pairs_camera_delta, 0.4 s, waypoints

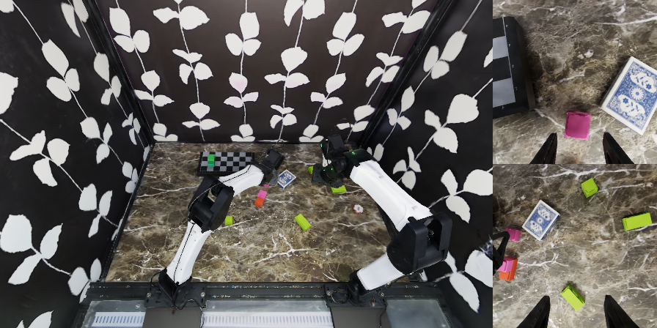R 282 61 845, -3 28 96, 98 21 -3, 51. L 96 59 1014, 14 10 99, 97 19 -16, 44. Camera 884, 2 -64 -77

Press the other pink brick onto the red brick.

R: position x=+0 y=+0 z=+0 grip=+1 | L: position x=-3 y=+12 z=+9 rotation rx=-0.8 ry=-1.4 rz=+0.5 grip=-1
